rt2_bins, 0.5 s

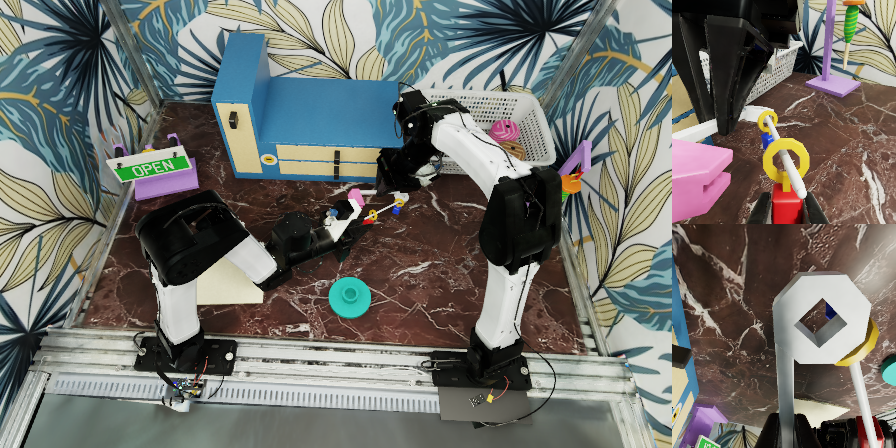R 352 -87 137, -4 42 -91, -93 -34 -12, 7. L 276 -55 115, 51 -85 -11, -86 -51 -3, 15. Camera -173 6 848, 52 0 -86, 4 -100 2

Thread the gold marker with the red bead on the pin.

0 128 128 128 128 128 128 255 153 141 133 128 128 128 255
